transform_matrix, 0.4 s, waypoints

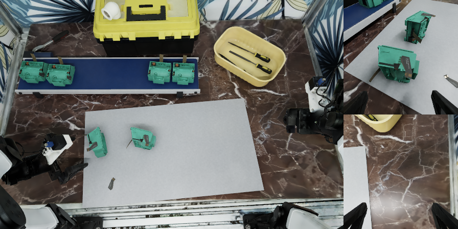R 282 -375 149, 44 -1 -90, -1 -100 1, 92. L 215 287 71, 43 -74 -52, -87 -50 -1, 92. Camera -4 6 871, 39 -1 -92, -2 -100 0
right matrix: 0.900 -0.010 0.436 0.282 -0.007 -1.000 -0.010 -0.375 0.436 0.006 -0.900 0.149; gripper: 0.092
left matrix: 0.257 -0.866 0.430 0.215 -0.456 -0.501 -0.736 0.287 0.852 -0.007 -0.524 0.071; gripper: 0.092

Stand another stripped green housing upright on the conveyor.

right gripper: 0.093
left matrix: 0.266 -0.859 0.437 0.215 -0.412 -0.511 -0.754 0.283 0.871 0.021 -0.490 0.075; gripper: 0.093
